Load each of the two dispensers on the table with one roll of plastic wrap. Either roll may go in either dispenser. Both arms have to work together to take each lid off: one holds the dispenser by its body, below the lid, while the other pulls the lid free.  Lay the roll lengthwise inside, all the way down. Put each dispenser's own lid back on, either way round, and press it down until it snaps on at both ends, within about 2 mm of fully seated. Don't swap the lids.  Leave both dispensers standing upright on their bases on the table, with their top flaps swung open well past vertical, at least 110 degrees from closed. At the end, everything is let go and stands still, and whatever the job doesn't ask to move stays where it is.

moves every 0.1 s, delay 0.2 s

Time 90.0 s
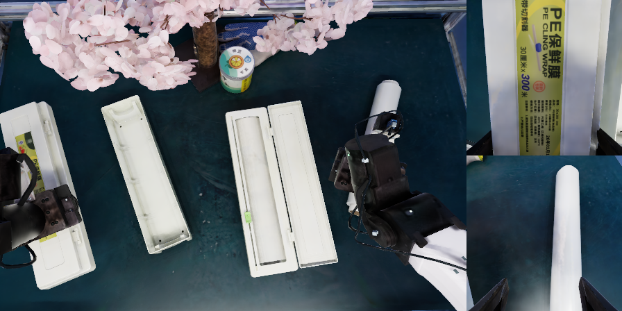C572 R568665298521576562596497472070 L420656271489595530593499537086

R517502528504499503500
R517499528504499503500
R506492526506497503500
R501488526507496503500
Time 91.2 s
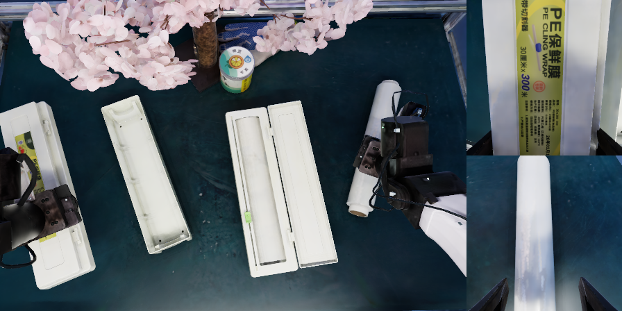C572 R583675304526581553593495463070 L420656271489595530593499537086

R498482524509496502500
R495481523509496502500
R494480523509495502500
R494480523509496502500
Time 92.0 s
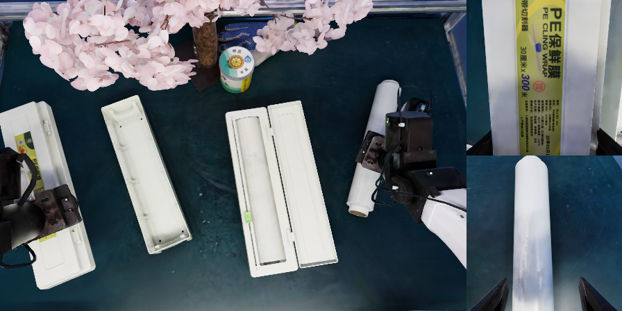C572 R584674307525580554593496463070 L420656271489595530593499537086

R498494506503498501500
R499498502
hold
hold
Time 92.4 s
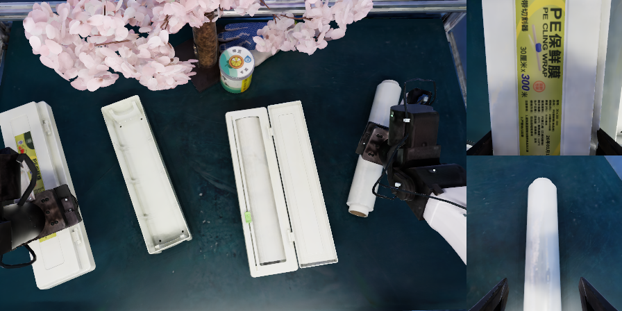C572 R583671311522577559594500465070 L420656271489595530593499537086

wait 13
R500506500
R500511502500499499500
R500519503
R500524504500498500500
R500521504
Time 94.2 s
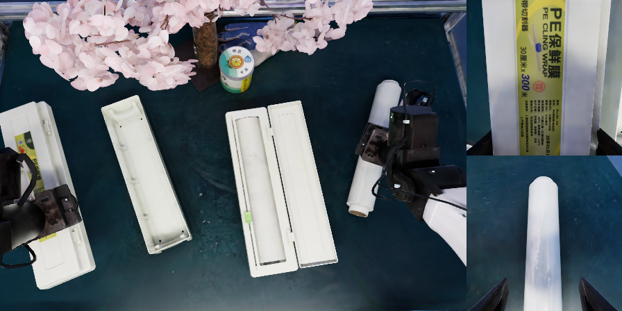C572 R583672310522577560594500466070 L420656271489595530593499537086

R499518505
R498514506
R498515505
R498516503
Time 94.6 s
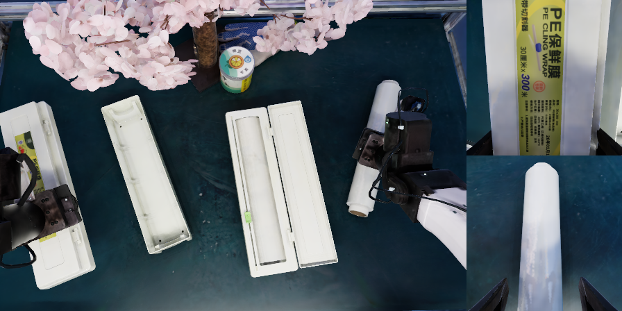C572 R583677310522578559594500466070 L420656271489595530593499537086

R498515504
R498514504
R498513504
R498512503
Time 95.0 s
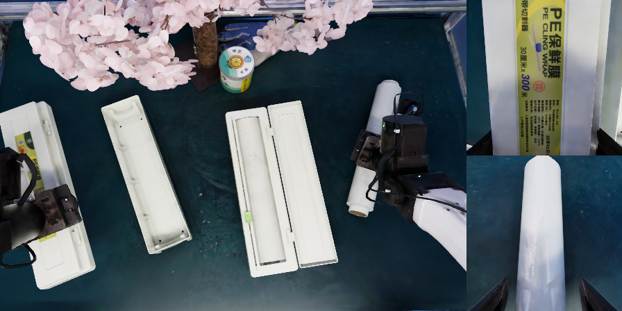C572 R583681311521577560594500466070 L420656271489595530593499537086

R498510503
R498508502
R498507501
R498507501
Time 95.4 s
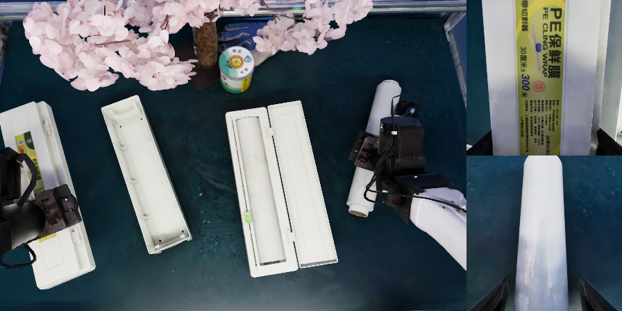C572 R583683311521577560594500466070 L420656271489595530593499537086

R498507501
R498507501
R499506501
R499503500
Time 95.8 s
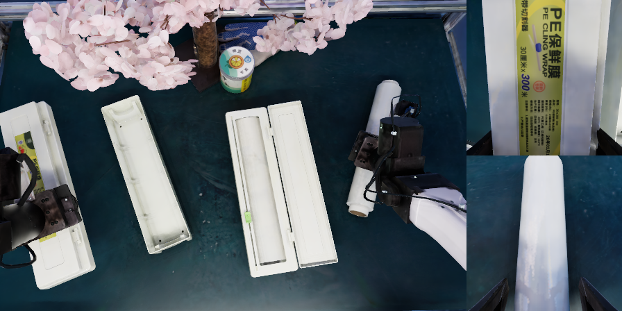C572 R583683311521577560594500467070 L420656271489595530593499537086

hold
hold
hold
R500500500500500500460
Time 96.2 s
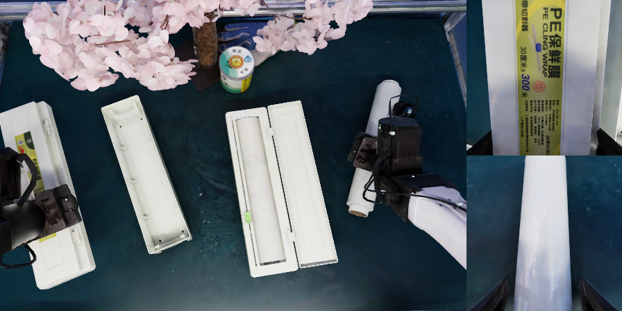C572 R583684311521577560595500467070 L420656271489595530593499537086

R500500500500500499460
R500500500500500499460
R501500500500501499460
R502500500500501499460
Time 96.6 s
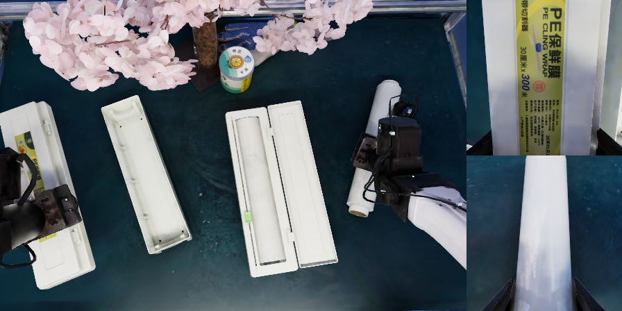C572 R583684311521577560595500468055 L420656271489595530593499537086

R502494500
R502488500501501499490
R501475500503501499490
R502462500504501498490
R502447501504501498490
R502433506506501498490
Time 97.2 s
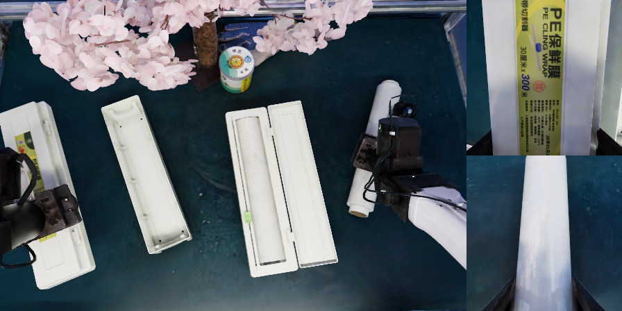C572 R583684310521578559595499468055 L420656271489595530593499537086

R501428513509501498490
R501429515511501499490
R501442512510501499490
R502453509508501499490
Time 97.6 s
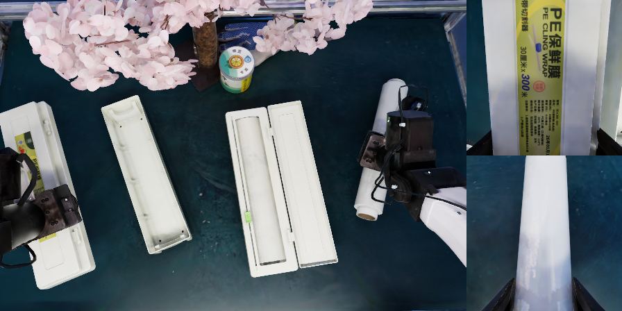C572 R583674309521580556595498468055 L420656271489595530593499537086

R502462509507501499490
R501464511509501499490
R501463514511501499490
R501463515512501499490
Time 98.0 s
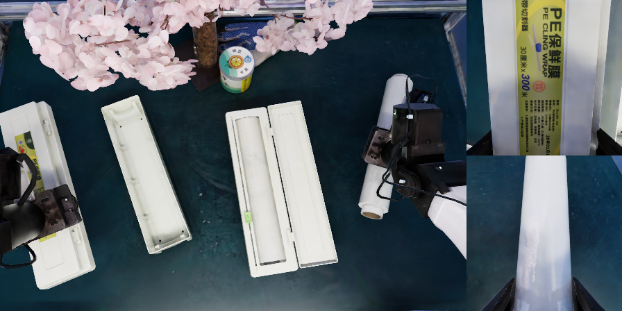C572 R583670308521581554595497468055 L420656271489595530593499537086

R501462516512501499490
R501462516513501499490
R501465515512501499490
R501474511509501499490
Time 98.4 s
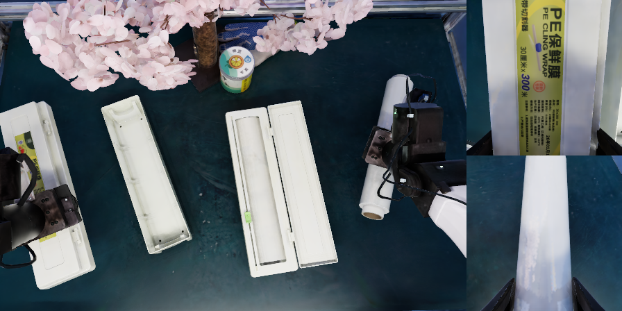C572 R583669308521581555595497468055 L420656271489595530593499537086

R500487508505501499490
R500497504
R499502501
R499503501
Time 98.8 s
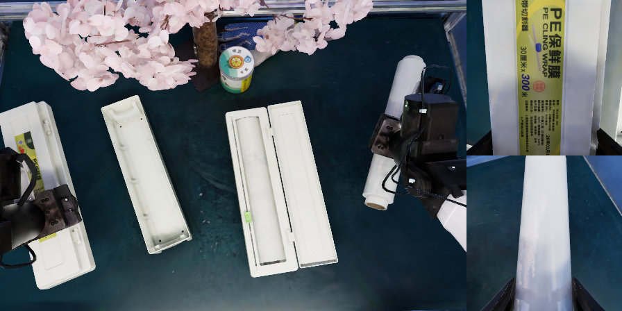C572 R583660311523575562594499467055 L420656271489595530593499537086

R499503501
R499503500
R500503500
R500503500
R500503500
R500503500
R500503500
R500503500
R500503500
hold
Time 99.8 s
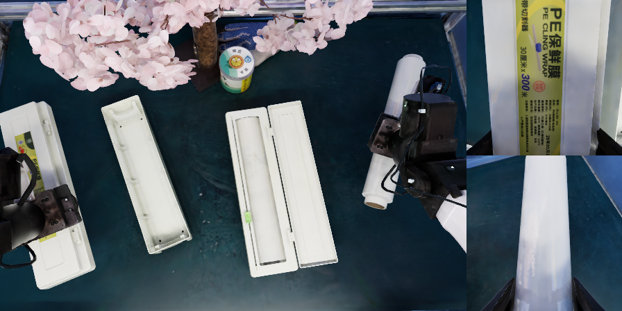C572 R583660312523575562594499467055 L420656271489595530593499537086

hold
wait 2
R490494499500498501490
R480489498500496501490
R468482496500495501490
